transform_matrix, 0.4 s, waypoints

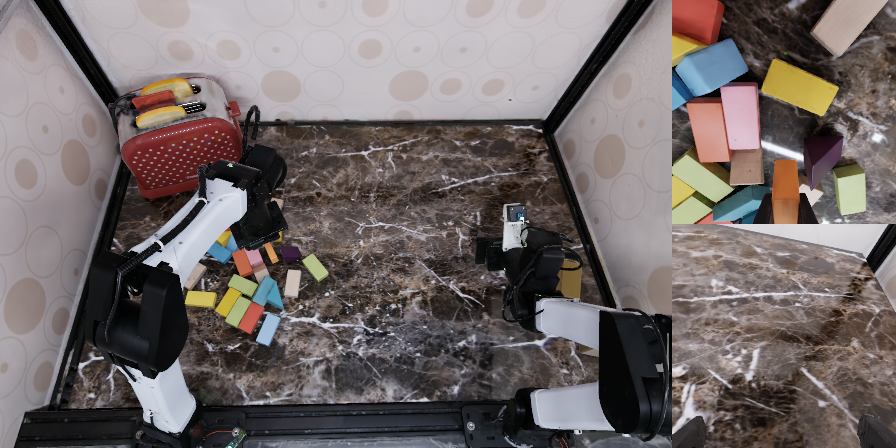R 376 -343 63, 86 -12 -49, -3 -98 19, 93. L 356 175 89, 8 -3 -100, 42 -90 6, 14. Camera -13 44 836, 48 -2 -88, -2 -100 1
right matrix: 0.503 -0.027 0.864 0.376 0.147 -0.982 -0.116 -0.343 0.852 0.185 -0.490 0.063; gripper: 0.093
left matrix: 0.903 0.423 0.079 0.356 0.426 -0.904 -0.028 0.175 0.059 0.059 -0.997 0.089; gripper: 0.014

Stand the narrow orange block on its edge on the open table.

left matrix: 0.969 -0.044 0.242 0.289 -0.110 -0.957 0.267 0.113 0.220 -0.286 -0.933 0.116; gripper: 0.000
